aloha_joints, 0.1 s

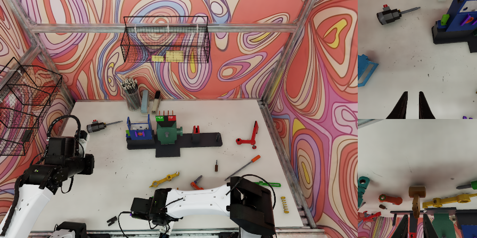R joints 80 100 66 -61 31 -85, 135 -39 71, 49 -15 -86, 26 96 -2, 20. L joints -5 52 50 -50 -1 0, 253 285 182, 62 -5 -79, -8 -100 0, 15. Camera -129 -56 880, 64 0 -77, -1 -100 0
[-0.088, 0.899, 0.866, -0.865, -0.015, -0.003, 0.16, 1.400, 1.742, 1.157, -1.060, 0.537, -1.477, 0.22]

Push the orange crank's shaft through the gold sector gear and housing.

[-0.088, 0.899, 0.866, -0.865, -0.015, -0.003, 0.16, 1.403, 1.722, 1.176, -1.080, 0.533, -1.467, 0.23]
